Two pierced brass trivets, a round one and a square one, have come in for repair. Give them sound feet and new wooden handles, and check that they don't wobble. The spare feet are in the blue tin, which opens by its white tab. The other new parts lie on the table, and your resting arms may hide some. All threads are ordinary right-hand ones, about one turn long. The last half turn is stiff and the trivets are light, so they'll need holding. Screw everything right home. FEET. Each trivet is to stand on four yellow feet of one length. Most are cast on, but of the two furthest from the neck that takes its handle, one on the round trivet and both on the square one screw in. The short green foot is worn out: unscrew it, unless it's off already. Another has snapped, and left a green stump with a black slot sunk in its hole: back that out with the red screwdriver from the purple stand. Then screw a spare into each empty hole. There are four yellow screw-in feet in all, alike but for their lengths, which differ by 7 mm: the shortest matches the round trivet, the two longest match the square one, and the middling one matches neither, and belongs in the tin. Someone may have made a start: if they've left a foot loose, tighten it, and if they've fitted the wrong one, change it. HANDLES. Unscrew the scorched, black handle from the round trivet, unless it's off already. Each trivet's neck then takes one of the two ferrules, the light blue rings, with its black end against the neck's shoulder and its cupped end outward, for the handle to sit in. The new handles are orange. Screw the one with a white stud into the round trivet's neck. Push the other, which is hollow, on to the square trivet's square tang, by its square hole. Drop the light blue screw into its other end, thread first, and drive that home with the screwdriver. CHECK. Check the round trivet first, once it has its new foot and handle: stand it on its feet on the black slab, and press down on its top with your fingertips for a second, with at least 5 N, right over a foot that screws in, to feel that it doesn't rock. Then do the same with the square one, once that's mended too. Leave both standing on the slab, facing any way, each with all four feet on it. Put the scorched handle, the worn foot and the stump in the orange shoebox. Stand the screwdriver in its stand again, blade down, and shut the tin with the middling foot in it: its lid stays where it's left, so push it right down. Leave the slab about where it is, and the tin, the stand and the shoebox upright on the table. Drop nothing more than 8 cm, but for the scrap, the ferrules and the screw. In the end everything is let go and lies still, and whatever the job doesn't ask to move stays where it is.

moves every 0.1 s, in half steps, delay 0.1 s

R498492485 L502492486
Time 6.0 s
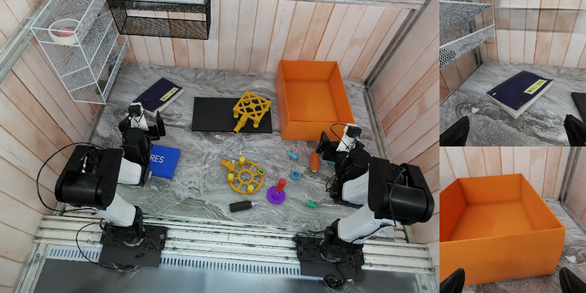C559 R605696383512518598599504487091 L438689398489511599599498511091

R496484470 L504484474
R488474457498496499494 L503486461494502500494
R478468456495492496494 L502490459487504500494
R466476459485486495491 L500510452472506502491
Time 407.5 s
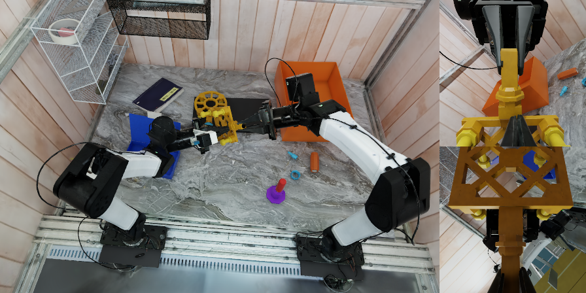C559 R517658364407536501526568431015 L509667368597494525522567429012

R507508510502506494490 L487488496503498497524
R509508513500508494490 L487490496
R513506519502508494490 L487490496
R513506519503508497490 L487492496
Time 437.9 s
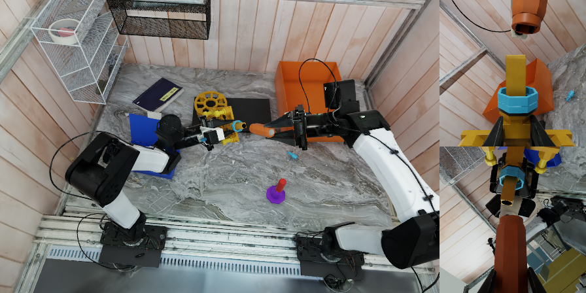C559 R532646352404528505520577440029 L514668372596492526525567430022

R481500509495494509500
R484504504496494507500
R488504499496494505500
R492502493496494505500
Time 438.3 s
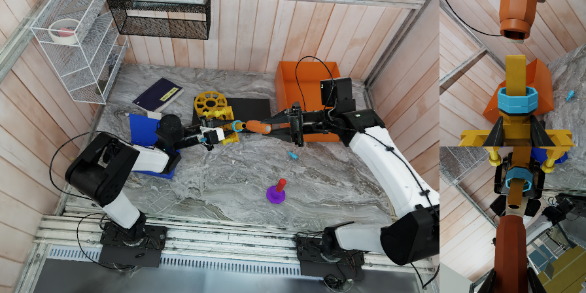C559 R530646354404527505518577439029 L514668372596492526525567430022

R492502491497494503500
R492502491497494503500
R494502492497494503500
R496502493497494503500
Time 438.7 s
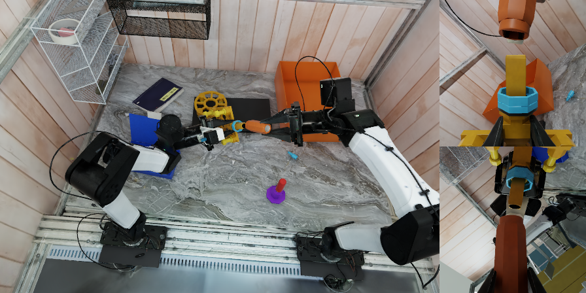C559 R530645353404526504518577439029 L514668372596492526525567430022

R497502495
R499502498
hold
hold
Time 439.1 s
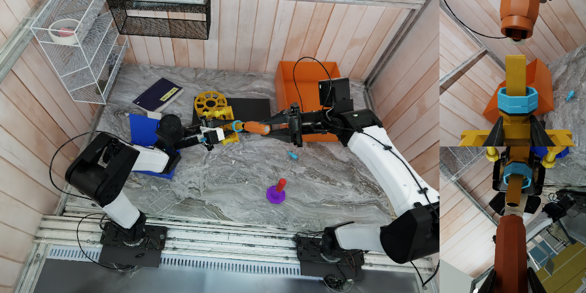C559 R530645353403525502518576438029 L514668372596492526525567430022

hold
R499508502502502501490
R498514506
R497518510
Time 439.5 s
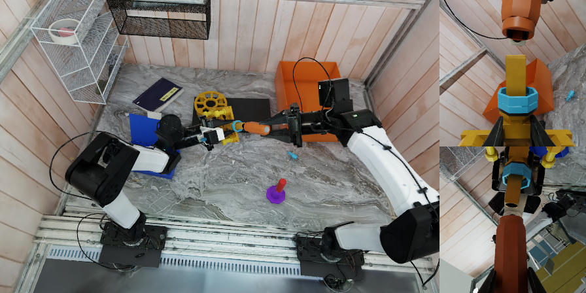C559 R529647353403525502518576437028 L514668372596492526525567430022

R498512514503502503490
R496508513
R496508513
R496504513
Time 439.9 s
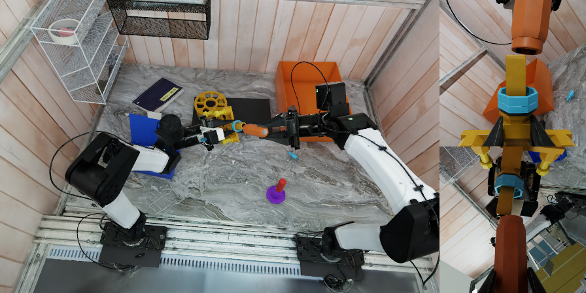C559 R529650354403524502518576438028 L514668372596492526525567430022

R494502513
R495500509
R498502508
R498502506
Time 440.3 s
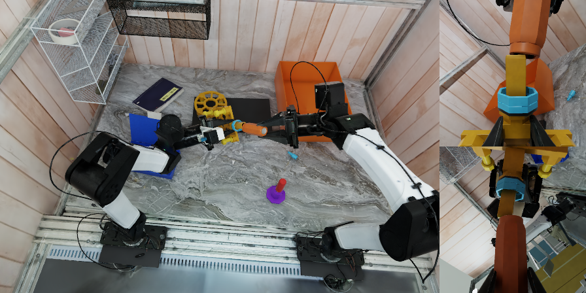C559 R529650355403523502517577439028 L514668372596492527525567430022

R498502506
R495498509
R494494513
R494488515
R494484515
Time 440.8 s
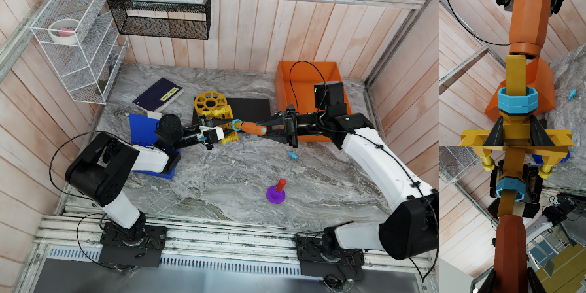C559 R528650356403523502517577438028 L514668373596492528526567430022

R494484513 L503498497
R495484509 L504498493
R495490503 L504498493
R494492498 L504498493
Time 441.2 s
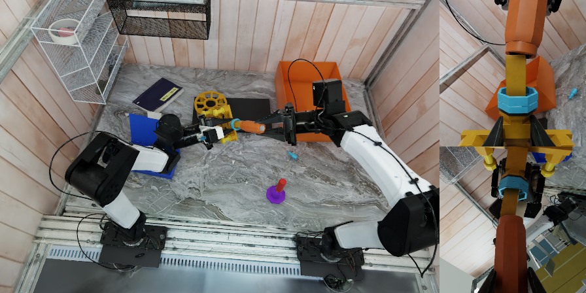C559 R527649356403523501517577438028 L513668373596492528526567430022

R491492495 L504498495
R490494491 L504498495
R491494495 L504498495
R492494498 L504498495
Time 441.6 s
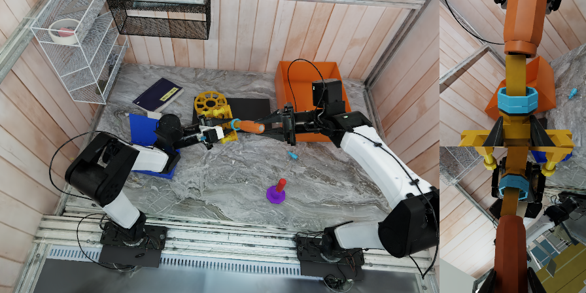C559 R527649356403523503516576437028 L514668373596492528526566430022

R494492500 L504498495
R495490503 L504498495
R495494503 L504498495
R495496503 L504498495
R493500502 L503498497
R493502502 L503498497
R493502502500502494490 L503498497
R491502503497504489490 L503498497
R488502505496506484490 L503498497
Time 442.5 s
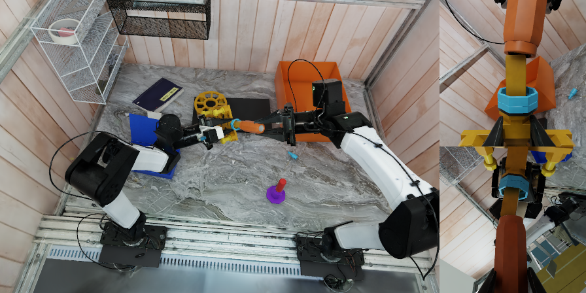C559 R527649356403524503517576437028 L514668373596492528526566430022

R486502504494508479490 L503498497
R488504505494508479490 L503498497
R488504507494508479490 L503498497
R488506505492508479490 L503498497
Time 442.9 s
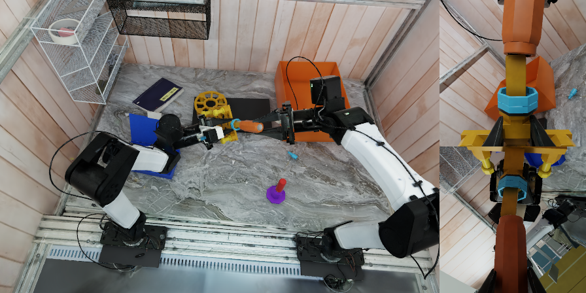C559 R526648356405531505520572433028 L514668373596492528526566430022

R488508507492508477490 L503498497
R490510505495506482490 L503498497
R493510504495504488490 L503498497
R494512505497502491490 L503498497
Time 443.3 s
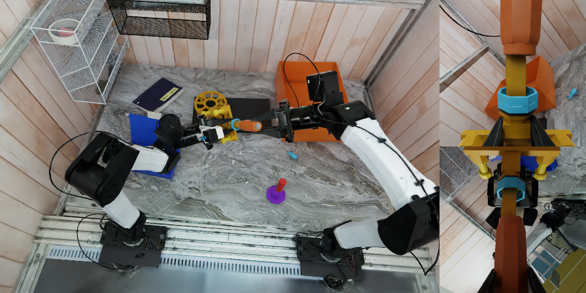C559 R525648356408538507523569431028 L514668373596492529526566430022

R494510505498502493490 L503496497
R494510505498502493490 L501496496
R494510505498502493490 L501496496
R494510505498502493490 L501496496
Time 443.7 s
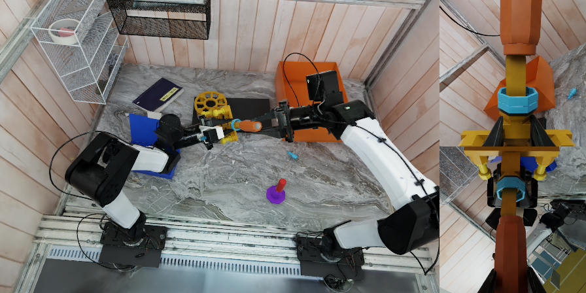C559 R525648356408538507523568431028 L514668373596493528526566429022

R494510505498502493490 L501496496
R494510505498502493490 L501496496
R494510505498502493490 L501496496
R494510505498502493490 L501496496
R494510505498502493490 L501496496
R494510505498502493490 L501496496
R498504499498502493490 L501496496
R504496493498502493490 L501496496
R508490488500502494490 L501496496
R511484484 L501496498
R514486487504500501490 L499496502
R515488490508498507490 L496496505
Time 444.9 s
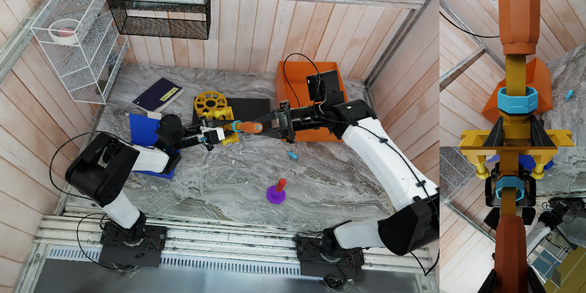C559 R526647355408539506524566429028 L515668372596492526524566429022

R517490492513496512490 L493496508
R517494491514494515490 L495500511
R519494493514494515490 L494500515500492500490
R520492495516494517490 L491500516498492499490
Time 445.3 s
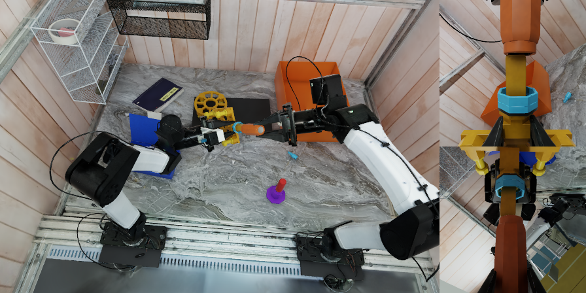C559 R527648353406533503522570432028 L515668371597492524523567430022

R522492496516494517490 L492500514498492499490
R522490496516494517490 L494500515498492499490
R516486496515496513490 L495502511498494499490
R510482495514498508490 L495502509
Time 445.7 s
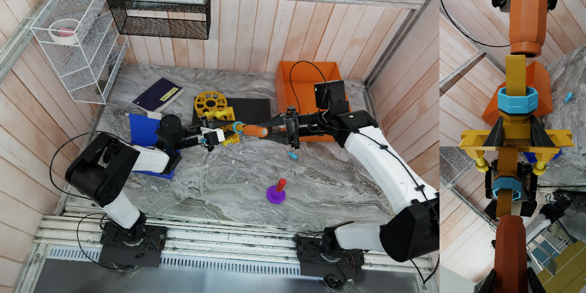C559 R529649353403526501519573434028 L515667371597491525524568430022

R508480494513500506490 L498504508
R508480494512500503490 L498504506
R508482494510500503490 L499506504
R508482494508500502490 L499506504
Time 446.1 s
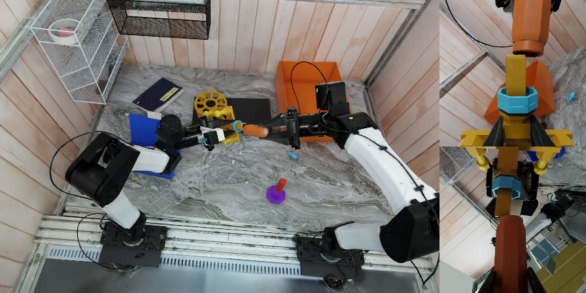C559 R529649353403524501518575436029 L515667371596491526525568431022

R507484496506500502490 L499506502
R505488497 L499506502
R502494499 L499506502
R501494498 L499506502
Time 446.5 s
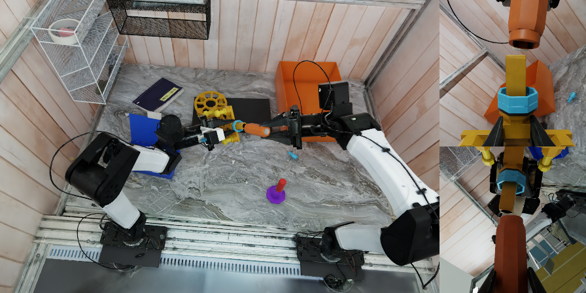C559 R530648353403524502517577438029 L515667372596491526525568431022

R500494500 L499506502
R500494500 L499506502
R502496501 L499506502
L500506500
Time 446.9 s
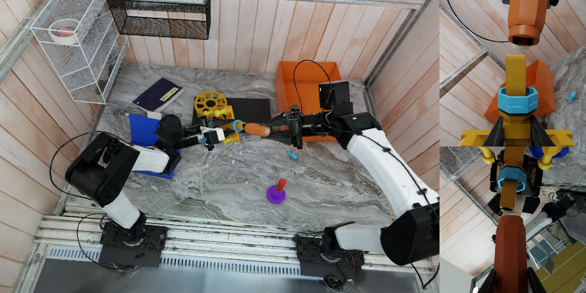C559 R530647352403524502517577438029 L515667372596491526525568431022

L500504500
hold
hold
hold
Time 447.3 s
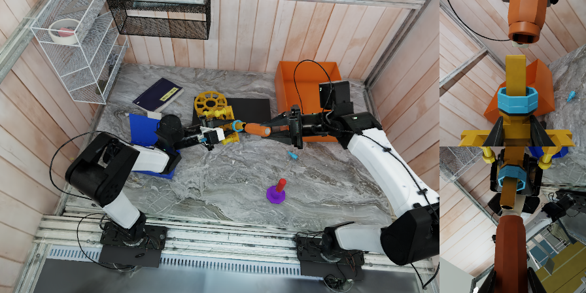C559 R530647352403524502517577438029 L515668372596491526525567430022

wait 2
R496504505
R495506509502502499490
R494510513
R491512518
R492516521
R492520521
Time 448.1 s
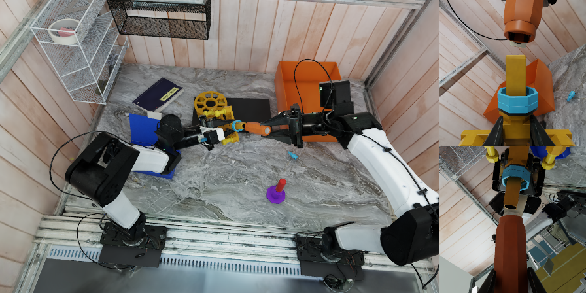C559 R530646353403523503517578440029 L515668372596491526525567430022

R492524521497504497490
R491526518495504496490
R491526516495504496490
R492528514495504496490
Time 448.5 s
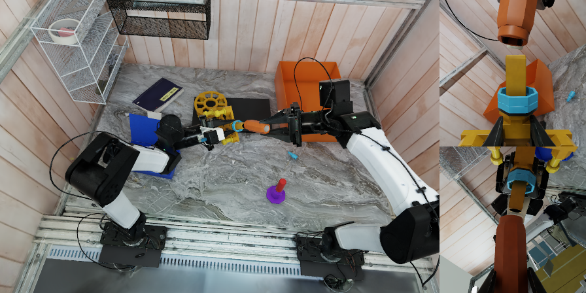C559 R530646354403522503516579441029 L515668372596491526525567430022

R492528512495504496490
R493530510493502496490
R490526514493502496490
R489522516493502496490
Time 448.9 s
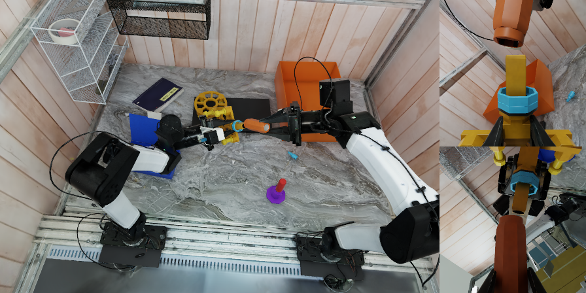C559 R529646355403522504516579441029 L515668372596491526525567430022

R489514517493502496490
R491502518497502497490
R491498516
R492500512
